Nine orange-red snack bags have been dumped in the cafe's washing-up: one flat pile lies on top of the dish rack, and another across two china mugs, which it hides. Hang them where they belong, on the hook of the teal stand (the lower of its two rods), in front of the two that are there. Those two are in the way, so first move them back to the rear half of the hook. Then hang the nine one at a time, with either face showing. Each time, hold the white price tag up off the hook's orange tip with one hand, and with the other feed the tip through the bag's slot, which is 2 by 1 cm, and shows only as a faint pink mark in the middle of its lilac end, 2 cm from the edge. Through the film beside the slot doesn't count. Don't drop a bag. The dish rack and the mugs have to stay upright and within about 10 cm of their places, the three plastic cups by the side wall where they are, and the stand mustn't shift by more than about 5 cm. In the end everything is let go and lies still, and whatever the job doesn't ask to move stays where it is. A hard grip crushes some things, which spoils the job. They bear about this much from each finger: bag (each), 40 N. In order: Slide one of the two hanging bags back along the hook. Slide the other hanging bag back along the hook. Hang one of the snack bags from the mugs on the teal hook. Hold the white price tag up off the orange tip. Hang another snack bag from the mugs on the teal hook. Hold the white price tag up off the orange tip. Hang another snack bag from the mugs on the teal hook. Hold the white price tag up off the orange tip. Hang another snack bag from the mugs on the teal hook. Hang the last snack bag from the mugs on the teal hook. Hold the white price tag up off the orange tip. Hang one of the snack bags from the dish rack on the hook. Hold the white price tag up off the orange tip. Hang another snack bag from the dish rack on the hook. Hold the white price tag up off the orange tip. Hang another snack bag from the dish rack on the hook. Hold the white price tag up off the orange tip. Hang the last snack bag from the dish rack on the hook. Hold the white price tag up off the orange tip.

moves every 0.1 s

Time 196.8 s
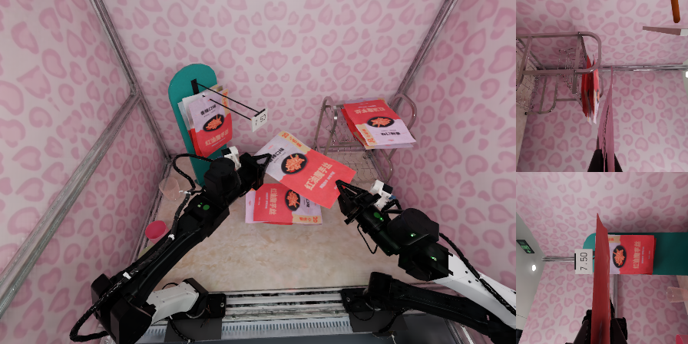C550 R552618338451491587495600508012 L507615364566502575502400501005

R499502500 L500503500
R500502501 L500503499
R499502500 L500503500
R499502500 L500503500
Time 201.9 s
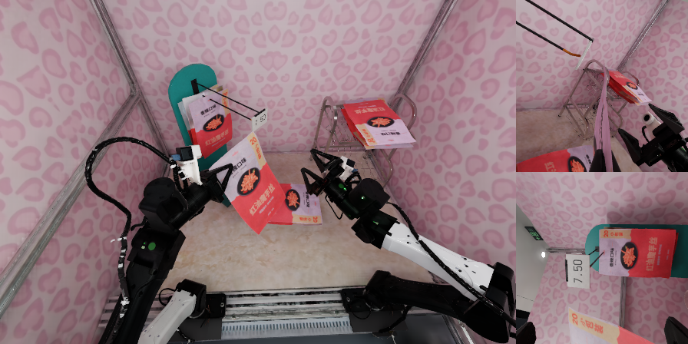C550 R534618362442481579488598514093 L480604344564496577565449444004

R478467514513495509500 L498514505505500513500
R478468513513494509500 L498513505506500513500
R477464514514494510500 L499513505507501513500
R472463519514494511500 L497513507508500514500
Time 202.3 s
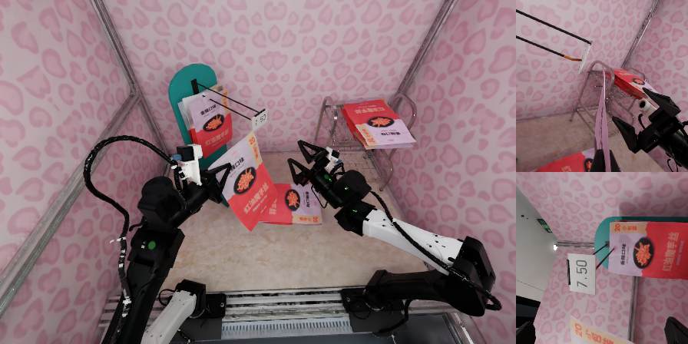C550 R524615369440472575481596520093 L479603345564496577570462440003

R478470515512495509500 L498513506506500512500
R482472512511495508500 L499515506504501512500
R485471508511496507500 L500516506503501511500
R486470509511496507500 L499516507503501511500
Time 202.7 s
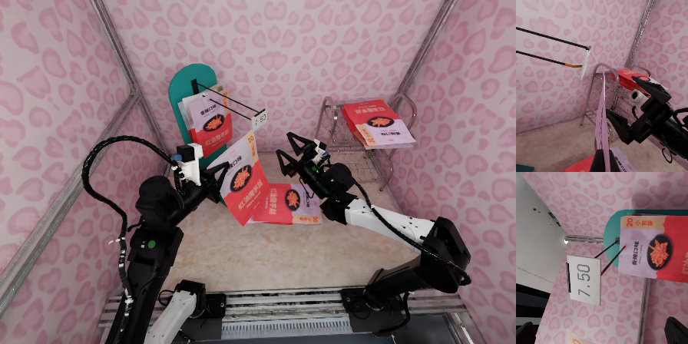C550 R517612375438464570475593525093 L478603345564495577573474437003

R487476508509497506500 L499515505502500509500
R489481507507497505500 L500515505501500508500
R492482505507498504500 L500515505500500507500
R493483504506498504500 L500515505500500506500
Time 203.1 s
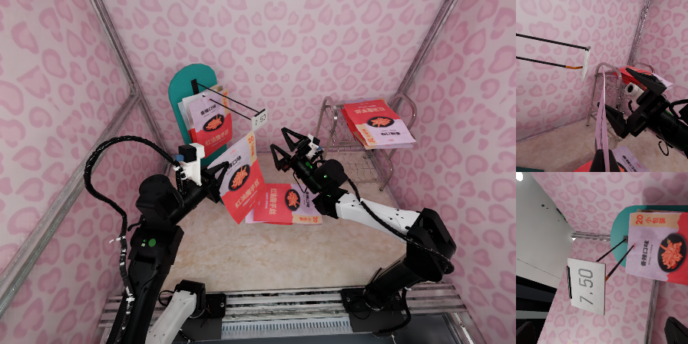C550 R513610378438460567471591528093 L478603346564495577575480436003

R494484503506498503500 L500515505500500506500
R494486504505498503500 L499515505499500506500
R495487503505498502500 L499516506498500505500
R497488502504499502500 L498517507500500508500
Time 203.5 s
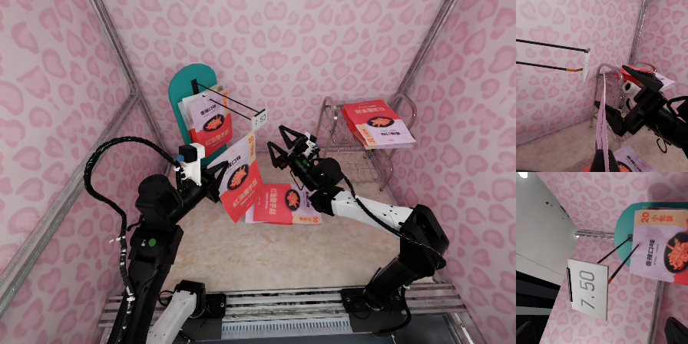C550 R511609379437457565469590530093 L478603346564494577575485436003

R499489501504499502500 L498517507503500510500
R500489500503500502500 L498516506502500509500
R500489500503500501500 L499516505500500507500
R500490500 L500517505498501505500
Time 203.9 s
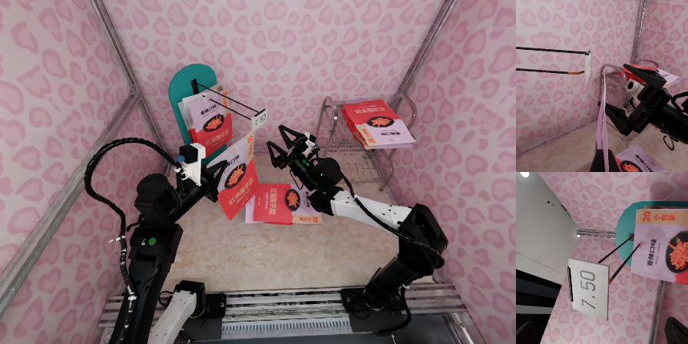C550 R510608379437456565469590531093 L477603346564494577576492436003

R500490500 L501517505497501504500
R500492501 L500517505496500503500
R500497501 L501517505496500503500
L500516505496500502500
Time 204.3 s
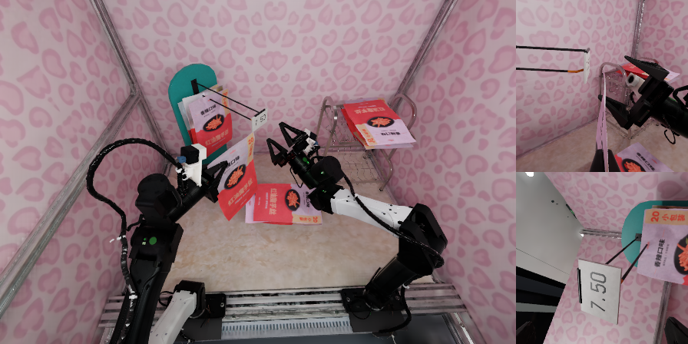C550 R510606379438454564468589532093 L478604347564495576576493435003

L500514504496500502500
L500509502497500501500
L500505500
L500503499
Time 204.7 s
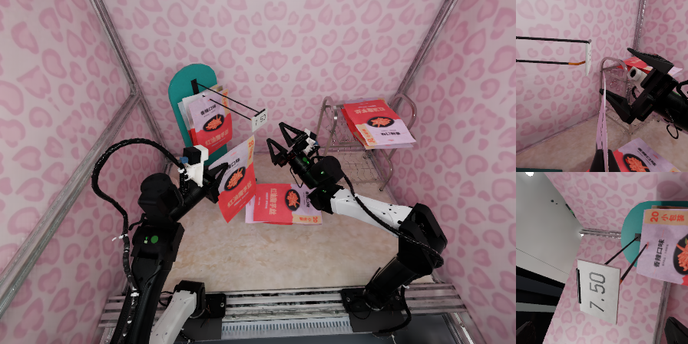C550 R510606379438454564468589532093 L478606348564497576576493436003

L500502499
hold
hold
hold
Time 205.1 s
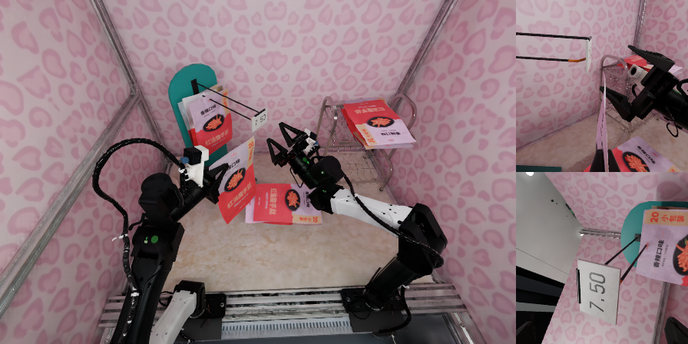C550 R510606379438454564468589533093 L478607348564498576576493436003

hold
hold
R494500506
R488500512500500501500
R484500518
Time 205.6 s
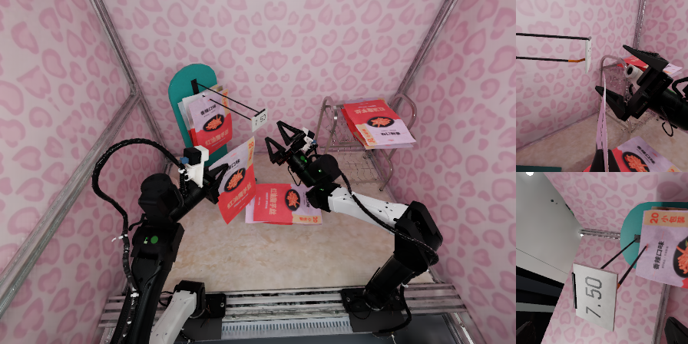C550 R508606382438454564468589533093 L478607347565498576576493436003

R483500519
R484499517501500501500
R484497516
R490486510503499503500
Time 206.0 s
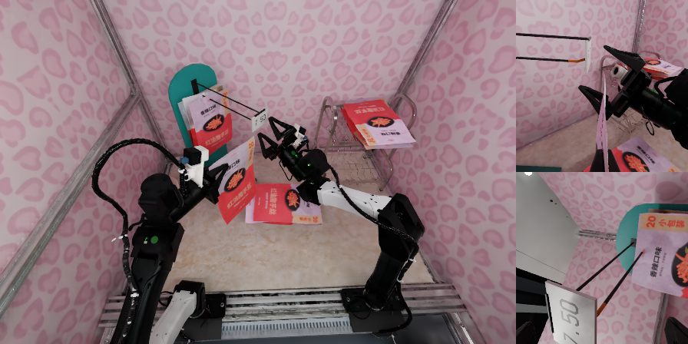C550 R503607388438453563468588534093 L478607347565498576576493436003

R495476503505499505500
R500467498506499506500
R502462496507499507500
R502463496507499507500
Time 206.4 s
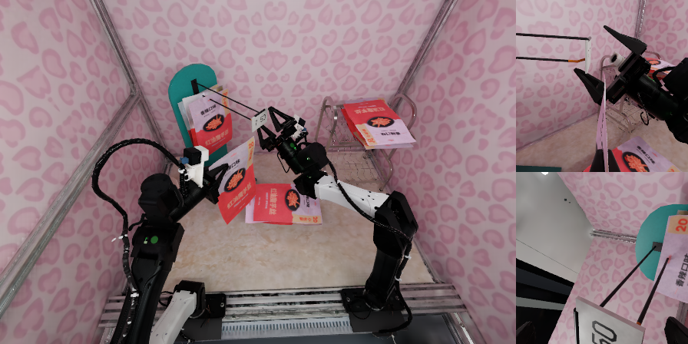C550 R503596388441445559462583540093 L478607347565498576576493436003

R500467497506499506500
R506477492504500504500
R512484486
R511490487
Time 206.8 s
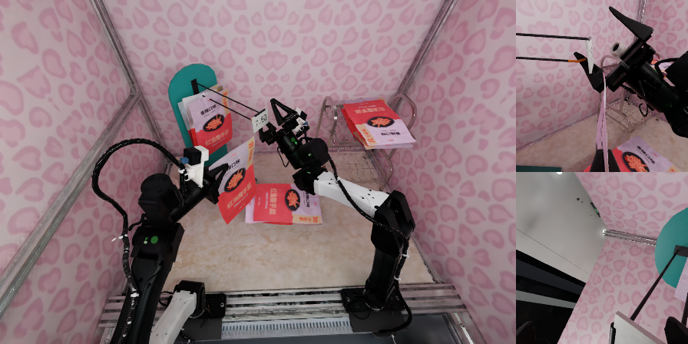C550 R503590388443440557459580543093 L478607347565498576576493436003

R515487482
R518482479502500502500
R519483478
R515485481
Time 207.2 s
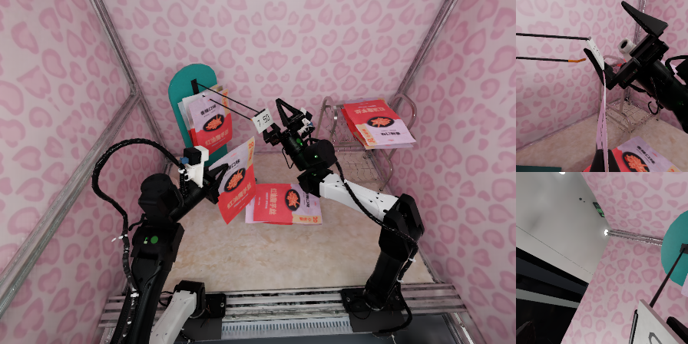C550 R507587384444439556458579544093 L478607347565498576576493436003

R513485483495500496494
R512486485488500491494
R508489489482500486488
R504490493479500483488
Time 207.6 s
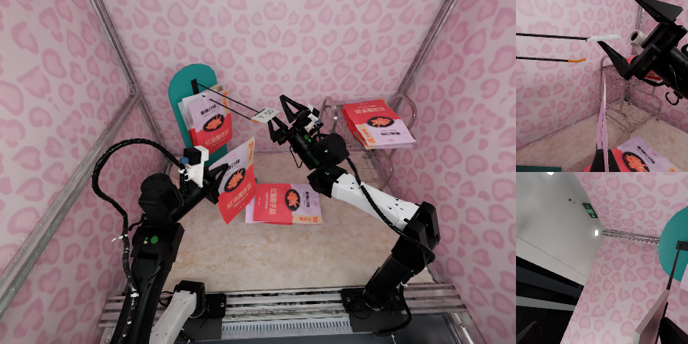C550 R510583381440448561464586537081 L478607347565498576576493436003

R500494497482500485488
R497504501484500486490
R496514502487500489493
R497515501491500492500
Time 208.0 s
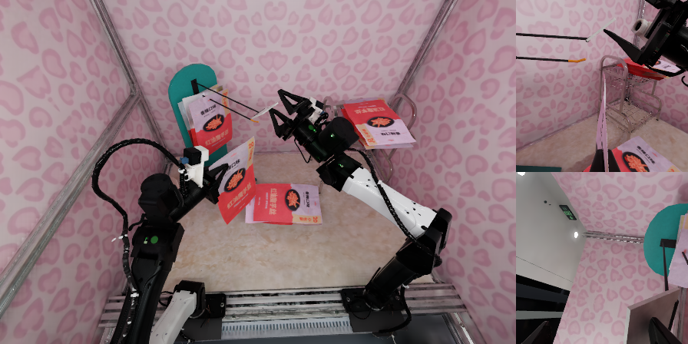C550 R509581381435463567474593527069 L478607347565498576576493436003

R499508498494500495500
R501501495497500498500
R503497494
R504493493
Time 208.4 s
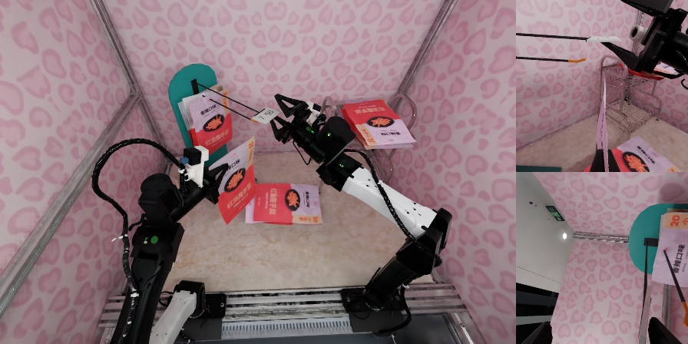C550 R509585382434469568478595522069 L478607347565498576576493436003

R504491493
R504490493
R503492495
R501495498
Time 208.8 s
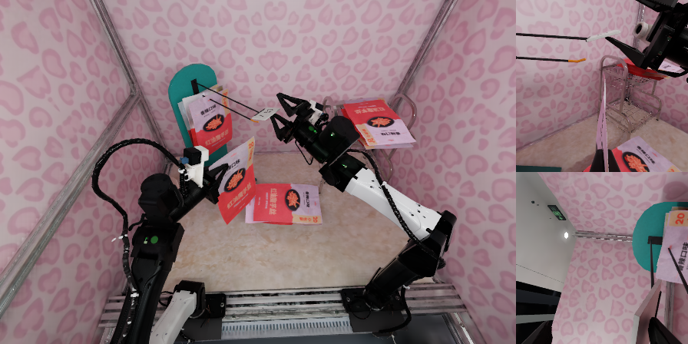C550 R510583380434468568477595523069 L478607347565498576576493436003

hold
hold
hold
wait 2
L510501512
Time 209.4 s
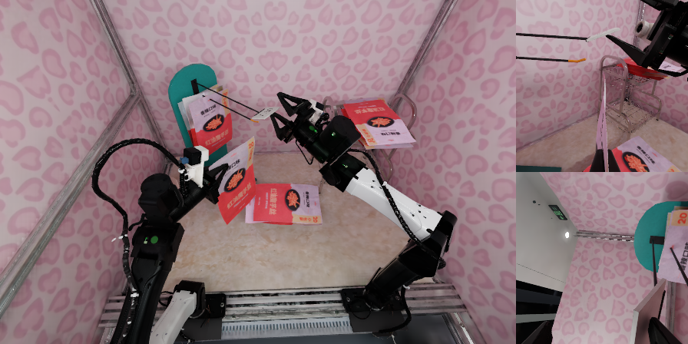C550 R510582380434467568477595523069 L478607348565498576576493436003

L519502523
L519501524
R499502501 L520500530
R499502501 L519496533503496500500
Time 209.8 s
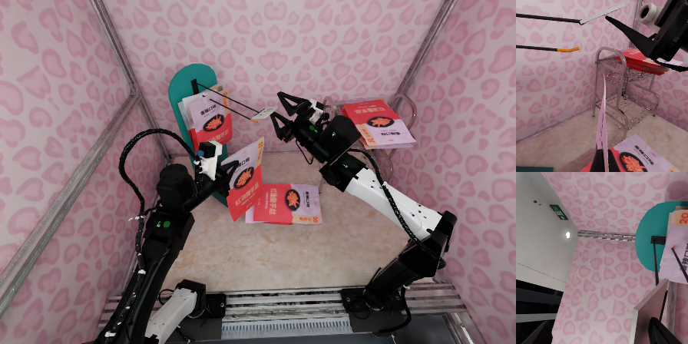C550 R510582380434467567477594524069 L485612356566503575575490434003

R499502501 L514488523506496499500
R499503501 L517483524507497499500
R499503502 L517479526508497498500
R499503502 L516476523509498498500
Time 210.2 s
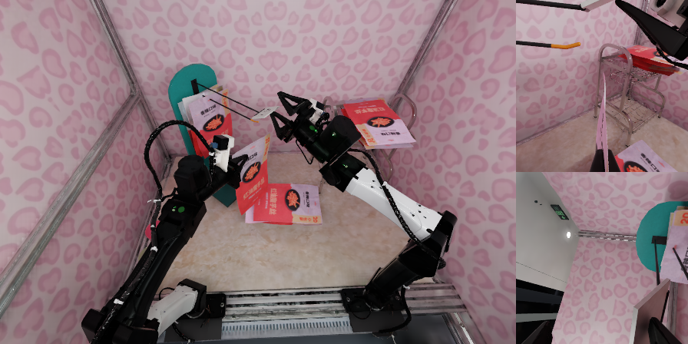C550 R510582380434466567476594524069 L491614364566505575575489435003

R499503501 L514476523508498498500
R499503501 L511475520508498498500
R499503501 L510472519508498498500
R499503501 L510473516508499498500
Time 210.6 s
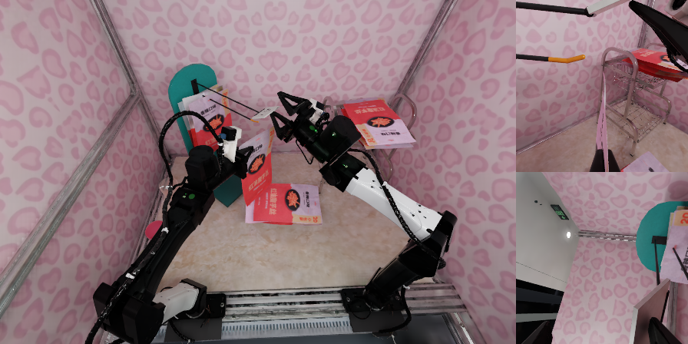C550 R510582380434466567476594524069 L495613372565504576576490436003

R499503501 L507476511507499499500
R499503501 L505473512507499499500
R499503501 L503469515507500499500
R499503501 L502471512506500499500
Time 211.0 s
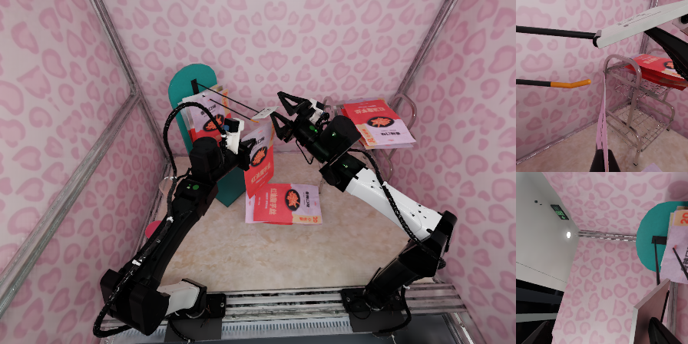C550 R510582380434466567476594524069 L497610376564503576576490436003

R499503501 L501478505505500499500
R499503501 L500486500504500500500
R499503501 L499489499504500500500
R499503501 L499488499504500500500
R499503501 L499489499504500500500
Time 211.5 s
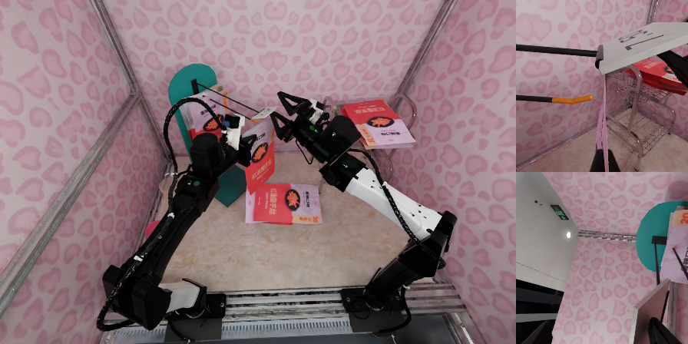C550 R510582380434466567476594524069 L497607378564501576576491436003

R499503501 L499489499504500500500
R499503501 L499491499503500500500
R499502501 L500494499
L500497500
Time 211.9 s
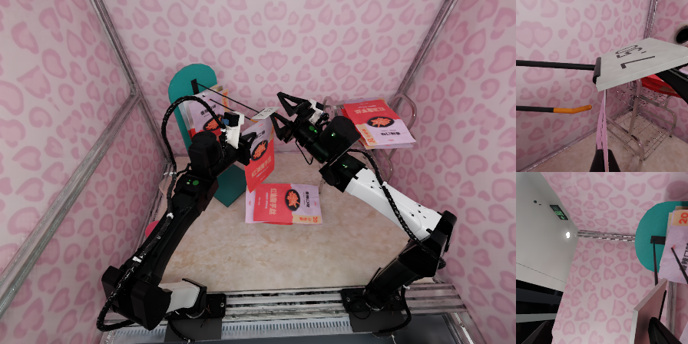C550 R510582380434467568477594524069 L497605378564499576576493436003

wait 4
L499497501
L499496503501499499500
L498494504
L497494505
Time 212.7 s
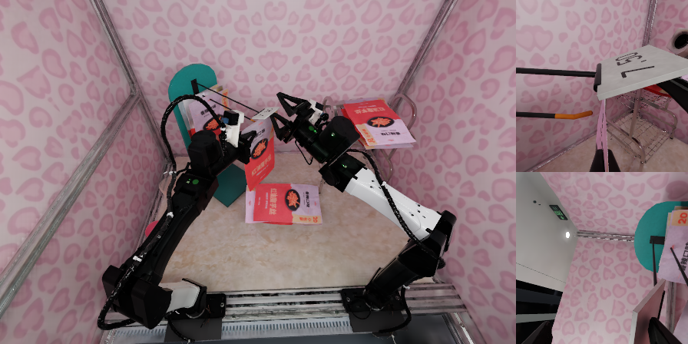C550 R509582380434467568477594523069 L497603378564498577576493436003

L495496507500498500500
L493498507500497500500
L493502507
L492503507499497500500
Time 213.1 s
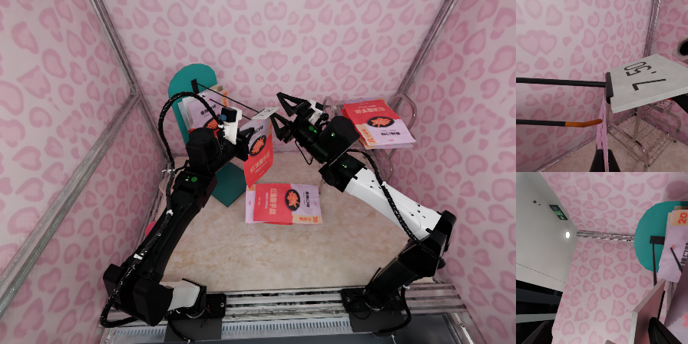C550 R509582380434467568477594523069 L496602380564497577577494436003

L491505508
L489506510499497500500
L488508511499496500500
L488508511499496500500
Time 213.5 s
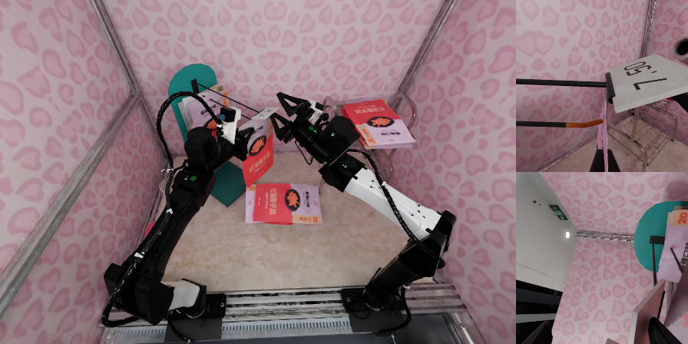C550 R509582380434467568477594523069 L495602380566497575575494434003

L486509513498496500500
L485509514497497500500
L483510515497498500500
L484510515496496500500
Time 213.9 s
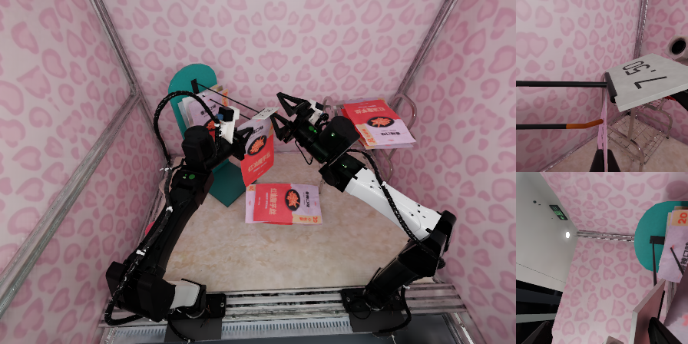C550 R509582380434467568477594523069 L495602380570496571571495430003

L485510514496494500500
L485509514496492500500
L485510514495491500500
L485509514495491500500
L485510514495491500500
L485509514496491500500
L486509513496491500500
L494506506496491500500
L500502500496491500500
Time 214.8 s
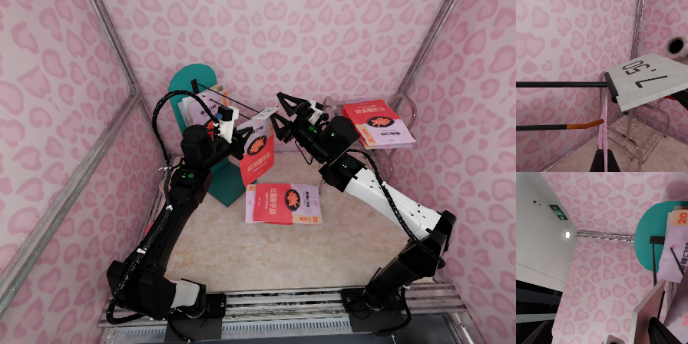C550 R509582380434467568477594523069 L495602380571496571570495429003

L504501496496491500500
L505505494496492500500
L505509491497494500500
L504509490497497500500
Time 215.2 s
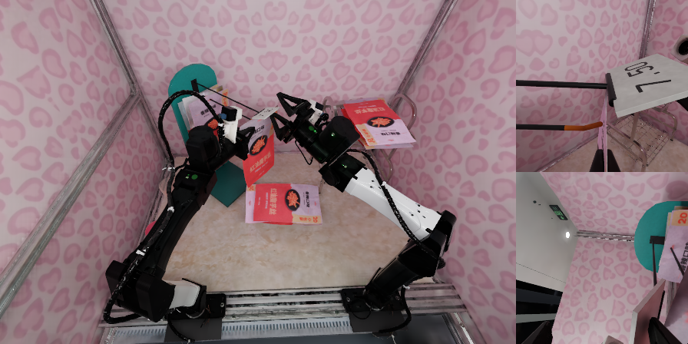C550 R509582380434467568477594523069 L496602381566497575575494434003

L506512489
L507514488
L509515488
L510513486
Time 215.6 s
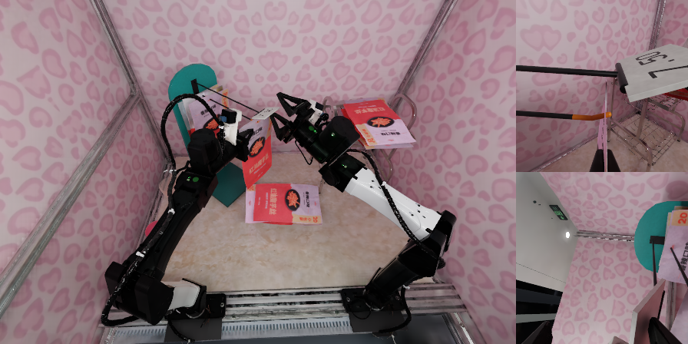C550 R509582380434467568477594523069 L495604381562498578578493438003

L513511483499504500500
L515513482499505500500
L515513483498505501500
L515513484498506501500
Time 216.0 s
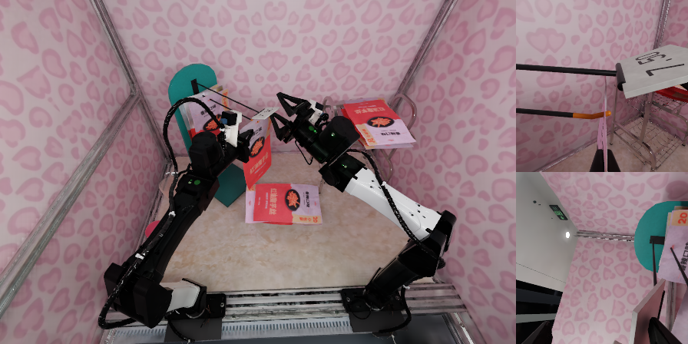C550 R509582380434467568477594523069 L495604381559496580580494441003

L515513485497507501500
L514513485497507501500
L514513485497507501500
L514513485497507501500
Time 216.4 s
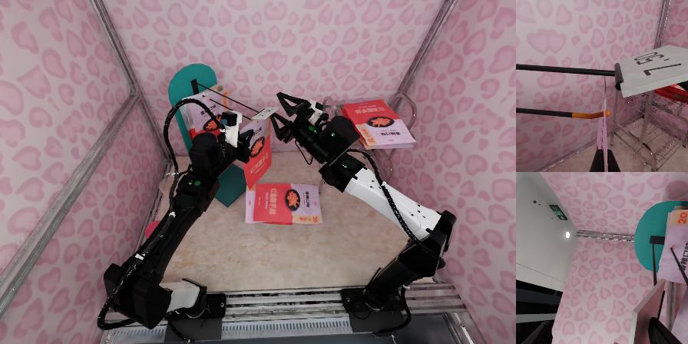C550 R509582380434467568477594523069 L495604380559495581580494441003

L514513486497507502500
L513513490496507502500
L506509496497504502500
L498499501
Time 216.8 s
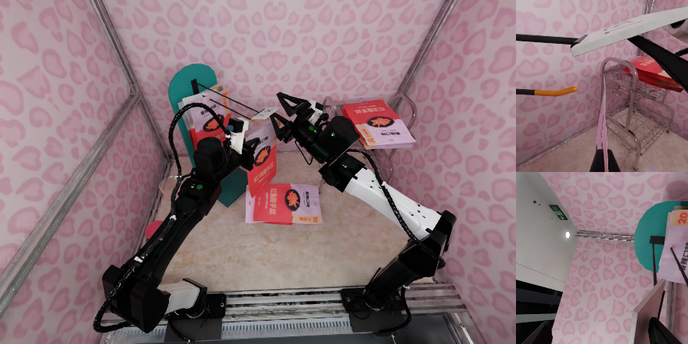C550 R509582380434467568477594523069 L500609376565501576575492435003

L496493502502498499500
L497492502503498499500
L497492502503498499500
L497493502503498499500
L498493501503499499500
L498493501
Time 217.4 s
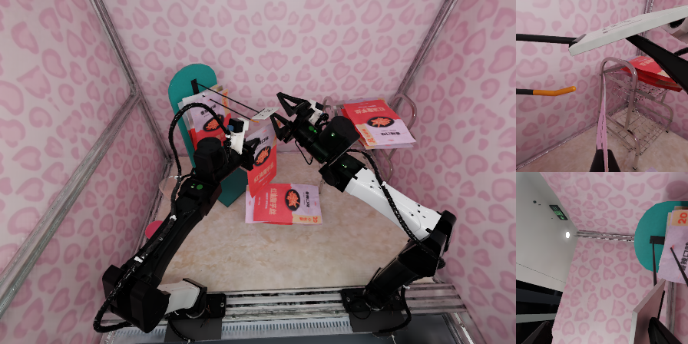C550 R509582380434467568477594523069 L500609376566501575575492435003

L498494501
L498495501
L498497501
L498498501
